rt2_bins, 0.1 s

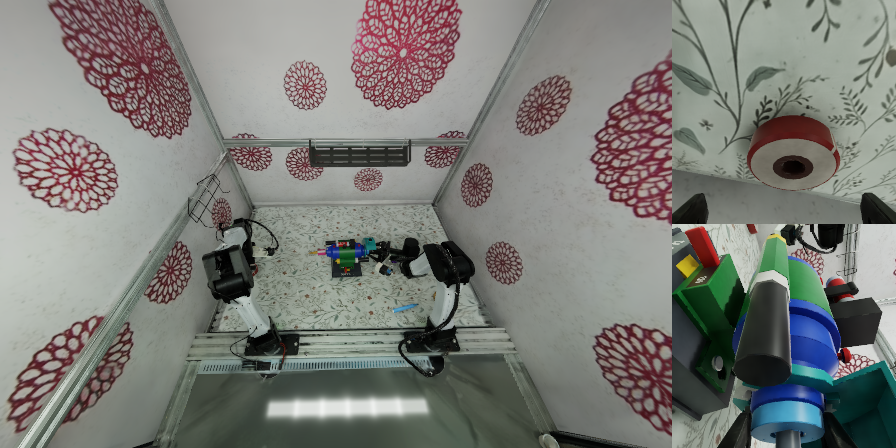R 356 -99 105, 27 96 -6, 20 1 98, 39. L 322 463 64, -2 20 -98, -97 -26 -3, 89. Camera -137 65 878, 65 -1 -76, -2 -100 0

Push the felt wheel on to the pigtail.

0 128 128 128 128 128 128 255 128 128 128 128 128 128 9
